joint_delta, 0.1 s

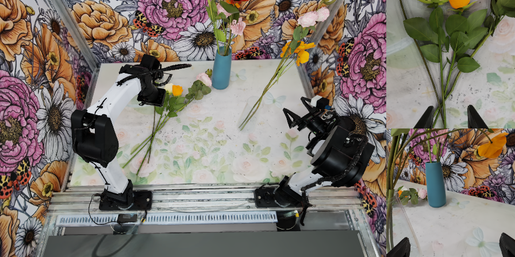R joints -41 88 20 66 -73 0, 318 -368 185, 85 53 0, 53 -85 -1, 95. L joints -17 102 88 -60 2 -2, 373 181 150, 24 -11 -96, -27 -96 5, 36. Camera -160 22 888, 48 1 -88, -1 -100 -2

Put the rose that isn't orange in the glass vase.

R500500500500500500499 L508522522448484508501
